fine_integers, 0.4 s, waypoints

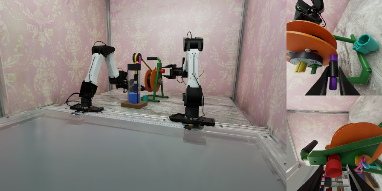R 408 -63 217, 15 99 -1, 1 -1 -100, 54. L 386 92 87, 21 -96 -17, -49 5 -87, 23. Camera -796 -343 273, 92 33 -19, 34 -94 0
40804,-6280,21718,-15809,1069,-1314,5380,38556,9200,8689,7876,-21401,18953,2321

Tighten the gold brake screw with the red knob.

40765,-8177,21914,-15804,1118,-1673,5410,38577,9222,8704,7879,-21406,18947,3821
